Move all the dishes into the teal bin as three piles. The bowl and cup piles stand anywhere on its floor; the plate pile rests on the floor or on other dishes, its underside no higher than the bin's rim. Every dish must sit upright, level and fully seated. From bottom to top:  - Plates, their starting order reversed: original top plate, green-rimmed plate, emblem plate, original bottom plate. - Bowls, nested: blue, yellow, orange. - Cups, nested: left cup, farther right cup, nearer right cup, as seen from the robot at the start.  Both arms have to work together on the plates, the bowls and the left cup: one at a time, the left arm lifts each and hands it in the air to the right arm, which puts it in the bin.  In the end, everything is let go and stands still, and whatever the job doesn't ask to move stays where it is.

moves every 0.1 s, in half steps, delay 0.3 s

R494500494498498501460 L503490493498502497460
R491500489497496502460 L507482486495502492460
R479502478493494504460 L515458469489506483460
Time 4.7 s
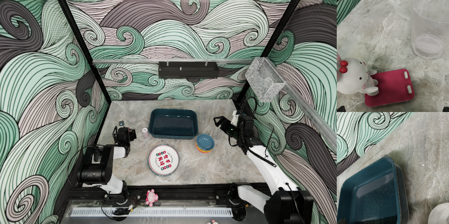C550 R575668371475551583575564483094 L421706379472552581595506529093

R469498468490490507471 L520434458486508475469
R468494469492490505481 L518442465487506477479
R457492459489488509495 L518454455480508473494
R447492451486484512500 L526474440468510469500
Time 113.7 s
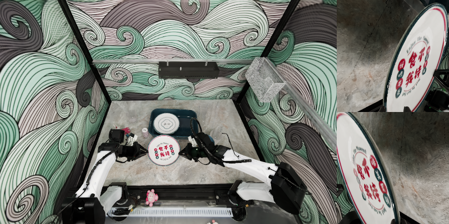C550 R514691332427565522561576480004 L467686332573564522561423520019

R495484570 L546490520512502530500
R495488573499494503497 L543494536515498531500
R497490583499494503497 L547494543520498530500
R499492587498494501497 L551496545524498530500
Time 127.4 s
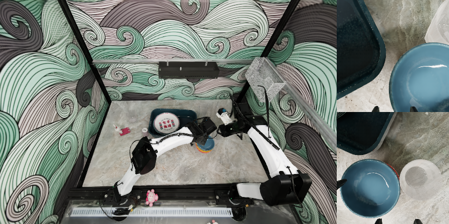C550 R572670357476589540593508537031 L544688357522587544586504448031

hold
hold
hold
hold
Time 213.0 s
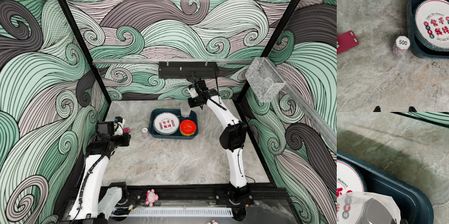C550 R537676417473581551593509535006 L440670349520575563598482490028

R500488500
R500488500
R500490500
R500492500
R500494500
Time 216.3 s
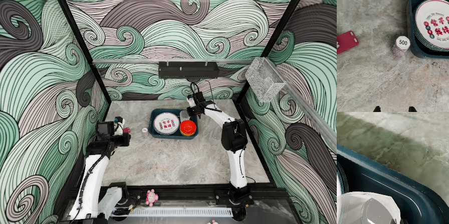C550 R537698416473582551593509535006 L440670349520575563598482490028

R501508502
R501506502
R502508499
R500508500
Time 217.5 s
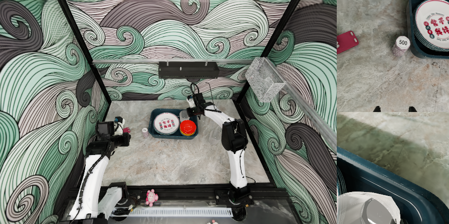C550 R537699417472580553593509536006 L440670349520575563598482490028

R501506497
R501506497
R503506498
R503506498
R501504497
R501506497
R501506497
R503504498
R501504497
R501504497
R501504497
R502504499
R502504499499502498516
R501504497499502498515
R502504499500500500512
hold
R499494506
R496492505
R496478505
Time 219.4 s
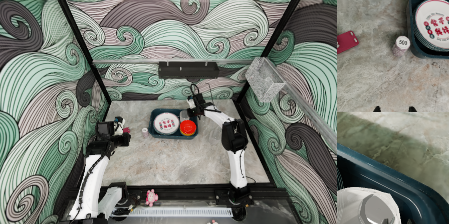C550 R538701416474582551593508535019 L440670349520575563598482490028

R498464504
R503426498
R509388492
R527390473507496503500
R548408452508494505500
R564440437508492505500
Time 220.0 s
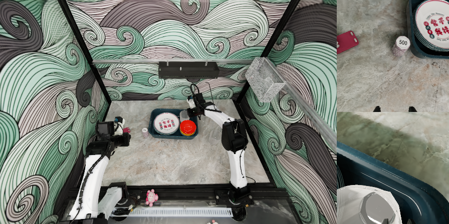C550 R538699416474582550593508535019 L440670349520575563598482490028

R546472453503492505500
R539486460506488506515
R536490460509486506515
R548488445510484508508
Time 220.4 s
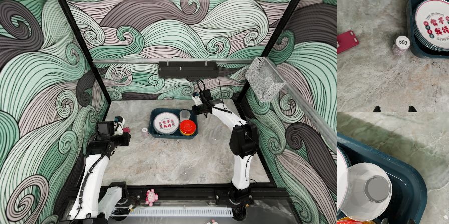C550 R546686408473581552593508535019 L440670349520575563598482490028

R534472464513486508500
R535464470517486508500
R535470465517486508500
R544484447512484507500
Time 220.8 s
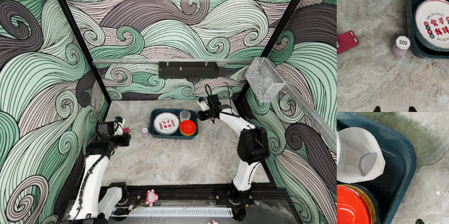C550 R555688399471582550592510537034 L440670349520575563598482490028

R533482462510486508500
R535478465512486507500
R535482458513484508500
R544488443510482508500
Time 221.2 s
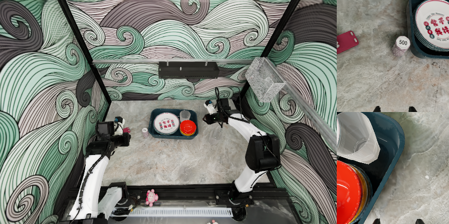C550 R563686392468579553591510540034 L440670349520575563598482490028

R532486458510484508500
R530484459512484507500
R532492450507482507500
R539496439507480507500
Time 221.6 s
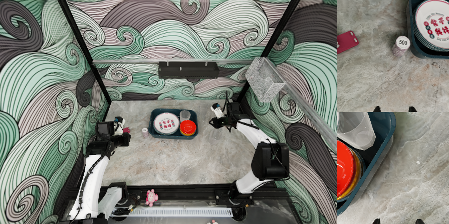C550 R572685384466576555590510543034 L440670349520575563598482490028

R531492453507484507500
R522496452504482507500
R515500457503482508500
R512504456501482509500
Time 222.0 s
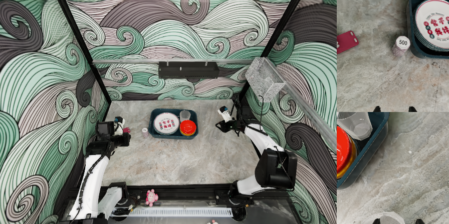C550 R581684378463574557589509546034 L440670349520575563598482490028

R511506459501486509500
R503504465501486509500
R499502469501486509500
R495498477501488509500
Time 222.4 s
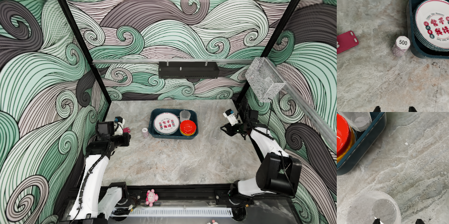C550 R586684373461572557587509549034 L440670349520575563598482490028

R491504479501490509500
R490508480498490508500
R491512482498492508500
R495512484499492510500
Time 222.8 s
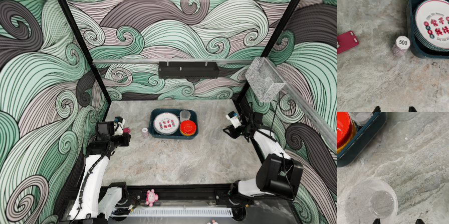C550 R589684369459572557586508551034 L440670349520575563598482490028

R493512486499492510500
R491506489501494509500
R488500493501494509500
R487498494500494507500
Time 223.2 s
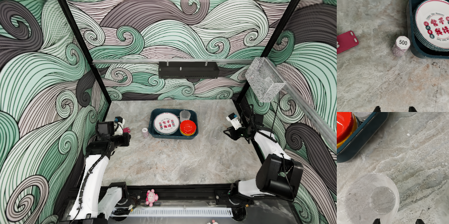C550 R590686367458572556585509552034 L440670349520575563598482490028

R488496496501494509500
R488496496501494509500
R488498496500496507500
R492500495
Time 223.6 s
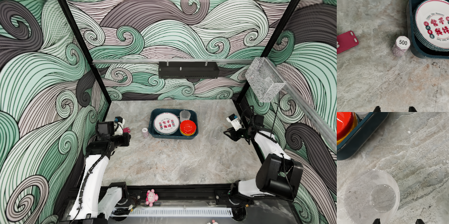C550 R590687367457571556584509553034 L440670349520575563598482490028

R495502496
R496502498
R499504498
hold
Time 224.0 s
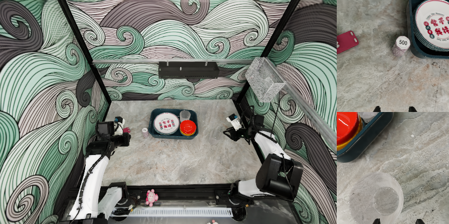C550 R589686367454570556583511555034 L440670349520575563598482490028

hold
hold
R499510506
R496518512
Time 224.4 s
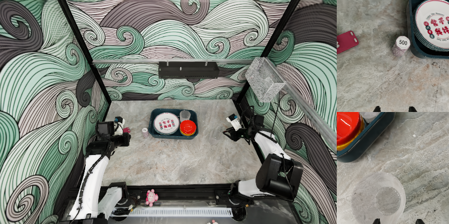C550 R588686366454569555583512555034 L440670349520575563598482490028

R493536522
R491546530
R491544530
R495534532
R500526533504504495500
R499524532504504495500
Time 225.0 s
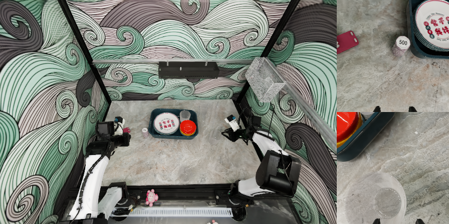C550 R587691368452570553582514555034 L440670349520575563598482490028

R501522523502504496500
R501520521501504494500
R502520518501506494500
R501518516501504494500
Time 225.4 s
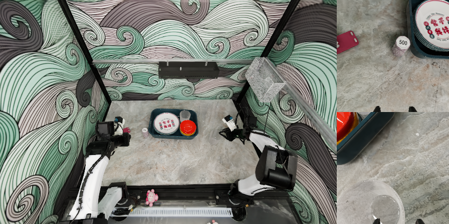C550 R585695371452569554582514556034 L440670349520575563598482490028

R501522516499506496500
R502522518498506494500
R503520515498506494500
R505516511498506494500
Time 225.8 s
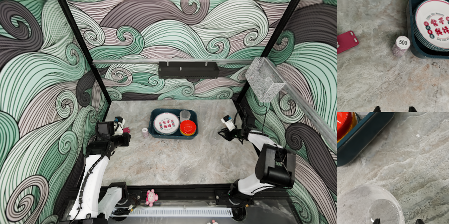C550 R585697372451568554581513556034 L440670349520575563598482490028

R507512510498506494500
R508510509498506494500
R507510507499504496500
R507508507499504496500
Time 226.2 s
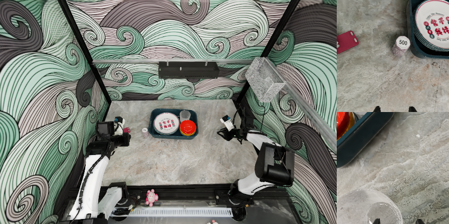C550 R584698373451569554582513556034 L440670349520575563598482490028

R503506505
R502504503
hold
hold
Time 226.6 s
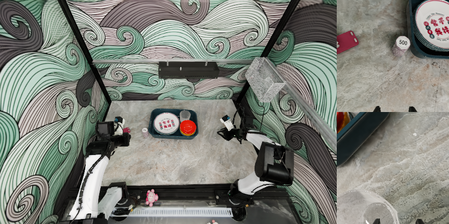C550 R585699374454570555583512555034 L440670349520575563598482490028

hold
hold
R499500498500500500466
R499500498500500500466
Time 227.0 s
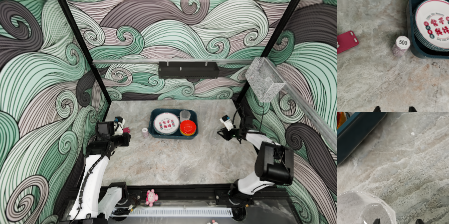C550 R585700375455570555583511554034 L440670349520575563598482490028

R499500498500500500486
R499500498500500500495
R499500498500500500494
R499500498500500500494
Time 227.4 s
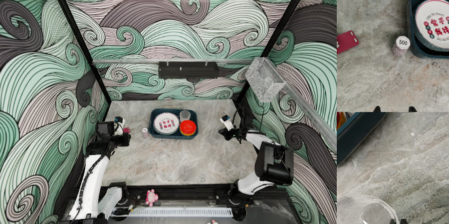C550 R585700375455570555583511554007 L440670349520575563598482490028

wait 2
R499488498
R501476497
R492442503
R487408509
R469370532502504499494
R455348551506506498494
R435360564504512499494
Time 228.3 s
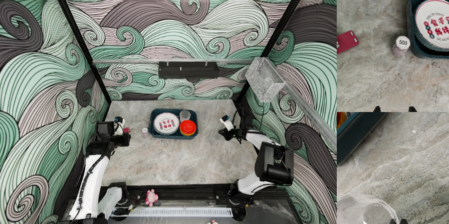C550 R584699374455571553583513554007 L440670349520575563598482490028

R425382568500516500494
R430422565496518501494
R441456567493520500494
R451474563493522500494
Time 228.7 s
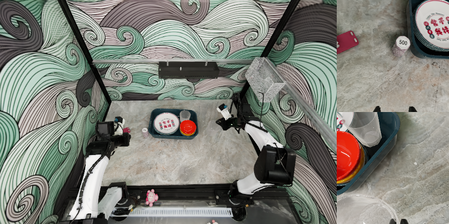C550 R575679383456570556583509555007 L440670349520575563598482490028

R471476550497520499494
R467468555503518501494
R459464562504516499494
R444464575507516500494
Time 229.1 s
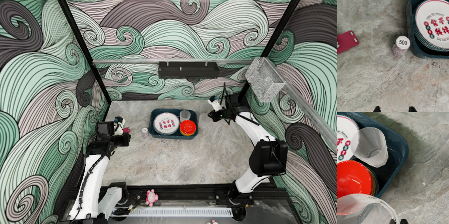C550 R563675391460574554586510550007 L440670349520575563598482490028

R456468560507512500494
R459470558506514501494
R459466565507516500494
R451462575509516499494
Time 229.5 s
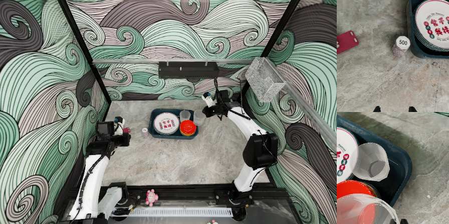C550 R555674399463575554588510546007 L440670349520575563598482490028

R455468558508512502494
R464472547506512501494
R475472542506512501494
R477466546508512502495
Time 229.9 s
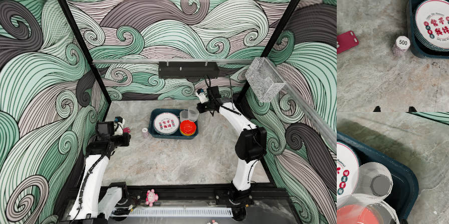C550 R548674406467576556590509542007 L440670349520575563598482490028

R476468540508510502495
R480470532508508502495
R484470530508506502495
R490468525508506502495
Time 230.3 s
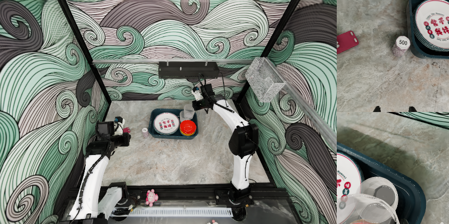C550 R542675412469577556592509538007 L440670349520575563598482490028

R492470524509506503495
R492474524509504503495
R489478524511504502495
R489480527511504502495
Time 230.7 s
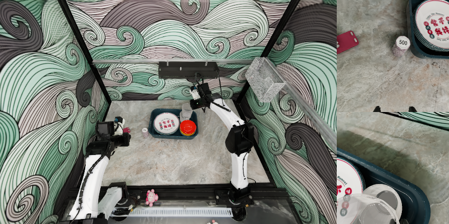C550 R539676414471578556593508536007 L440670349520575563598482490028

R491474523511504502495
R494472523512502504495
R495470522512502504495
R495470522512502504495
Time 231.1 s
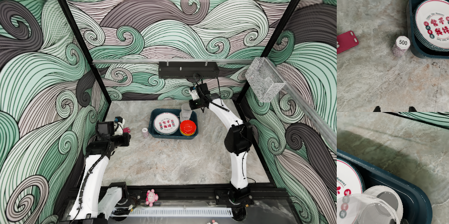C550 R538677415472578556593508535007 L440670349520575563598482490028

R495470522512502504495
R496470524512502504495
R497472521511502502495
R497474517509502503495
R499482510507502503495
R501490504
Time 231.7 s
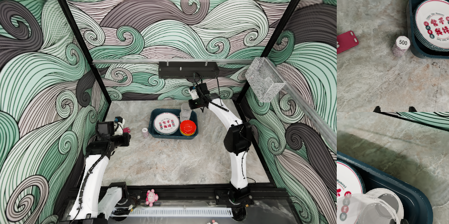C550 R537676416472578557593508535007 L440670349520575563598482490028

R501496502
hold
hold
hold
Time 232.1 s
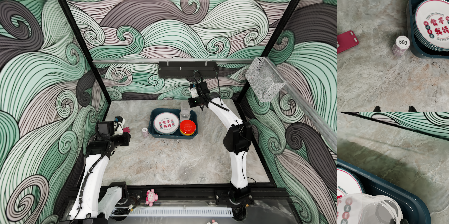C550 R537674418472575560594508535007 L440670349520575563598482490028

R501504497
R501510497
R499512496
R501520494
R500520493
R500518493
R500518493
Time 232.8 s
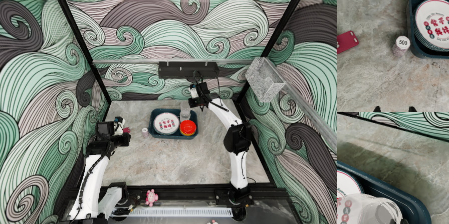C550 R537675418472575560594508534007 L440670349520575563598482490028

R500516493
R500512493
R500510493
R500508493
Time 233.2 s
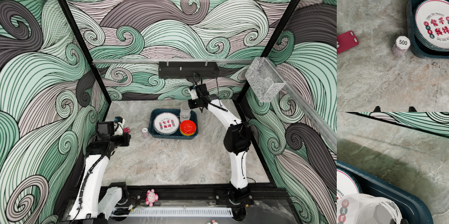C550 R537678418472575560594508534007 L440670349520575563598482490028

R500510493
R502508492
R500508493
R500506493
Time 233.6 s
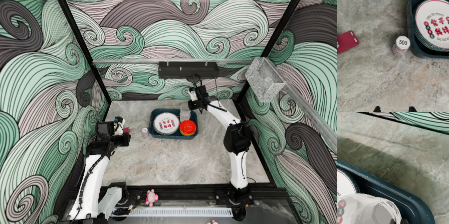C550 R537681419472575559594508534007 L440670349520575563598482490028

R501506490
R499506491
R501506490
R500502493
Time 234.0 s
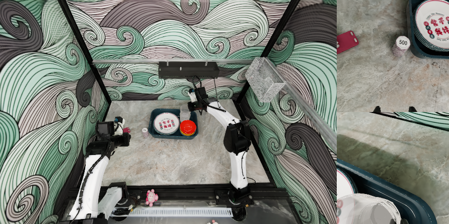C550 R537684419472576559594508534007 L440670349520575563598482490028

R500502493
R500502493
R499504491
R500500500
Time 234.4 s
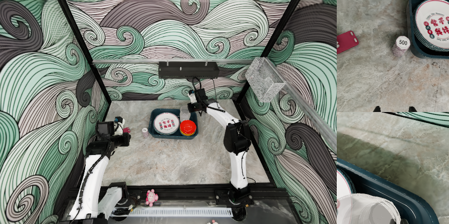C550 R537687418472576559594508534007 L440670349520575563598482490028

R500500500
hold
hold
R501500497500500500515
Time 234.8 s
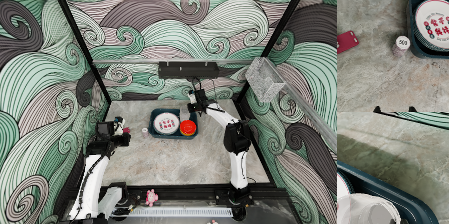C550 R537687419472575560594508534007 L440670349520575563598482490028

R501500497500500500515
R501500497500500500512
hold
hold
hold
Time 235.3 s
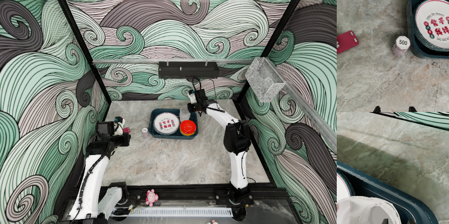C550 R537687419472574561594508534020 L440670349520575563598482490028

R501488494
R501474494
R503440486
R505406478
R504420447500498500500
R506442417498496501500
R503468395498494501500
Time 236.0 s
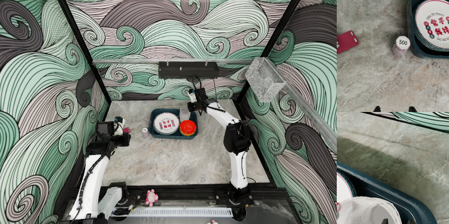C550 R537684420472574561594508534020 L440670349520575563598482490028

R499486396500494500514
R495498405502494503514
R494504411505494504508
R494498444507496503500
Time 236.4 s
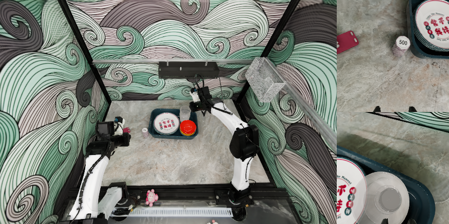C550 R538675410471574561593508535020 L440670349520575563598482490028

R494494444508498505500
R494492439508498505500
R497504416507496503500
R497496440507498503500
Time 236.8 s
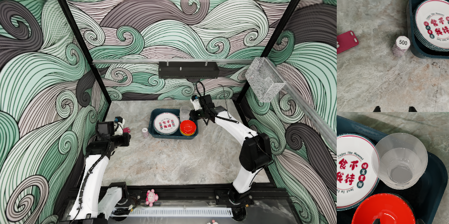C550 R537677395469575559592509538034 L440670349520575563598482490028

R498494442507498503500
R498500439507498503500
R500512416504496502500
R500506438
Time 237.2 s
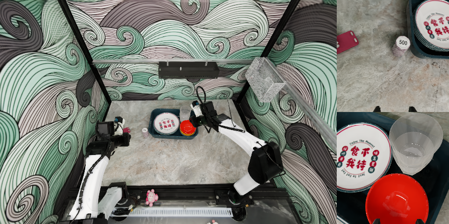C550 R536676383465572560591509541034 L440670349520575563598482490028

R501502442
R500506438504500502500
R502518415503498501500
R503512438
